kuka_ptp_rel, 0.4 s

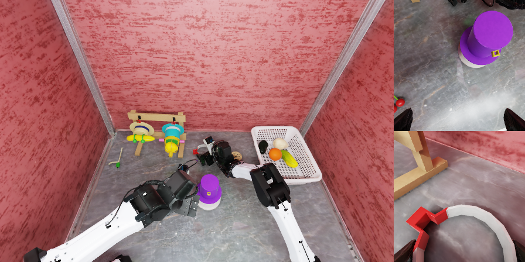R joints 26 149 102 21 -12 -5, 587 20 12, 70 57 -44, 63 -77 0, 89. L joints -49 67 66 -58 -14 -29, 216 118 221, 51 -21 -84, -30 -95 6, 91. Camera -97 72 888, 69 0 -72, 1 -100 2

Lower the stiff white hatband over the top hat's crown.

R: PTP_REL {A1 0.00, A2 0.07, A3 -0.41, A4 0.97, A5 0.02, A6 0.17}
R: GRIP(76.0)
L: GRIP(90.8)
